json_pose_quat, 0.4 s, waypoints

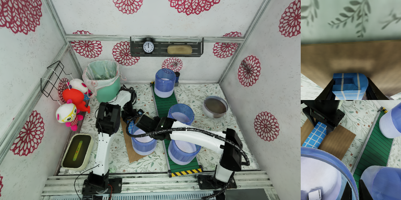R 276 36 185, 67 5 -74, 53 -73 42, 10. L 378 178 21, -29 -5 -96, 16 -99 0, 45. Camera -113 80 888, 62 -4 -78, -4 -100 2
{"right": {"position": [0.276, 0.036, 0.185], "rotation": [0.107, 0.866, 0.350, 0.341], "gripper": 0.010}, "left": {"position": [0.378, 0.178, 0.021], "rotation": [0.013, 0.986, 0.077, -0.149], "gripper": 0.045}}

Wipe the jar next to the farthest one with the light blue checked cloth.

{"right": {"position": [0.276, 0.038, 0.178], "rotation": [0.103, 0.868, 0.352, 0.336], "gripper": 0.000}, "left": {"position": [0.376, 0.180, 0.033], "rotation": [0.013, 0.985, 0.078, -0.152], "gripper": 0.000}}
